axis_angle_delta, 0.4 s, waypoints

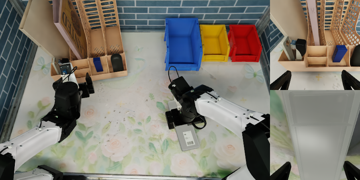R 246 -163 28, 2 1 -100, 23 -97 -1, 88. L 378 259 147, 92 18 -34, 19 -98 -1, 88. Camera -26 -11 837, 45 5 -89, 3 -100 -4

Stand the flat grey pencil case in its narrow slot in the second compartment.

right position: -0.5 -0.6 -1.0; rotation: -0.53 0.77 0.35 1.4
left rotation: 0.10 0.97 -0.23 0.1; gripper: 8.8
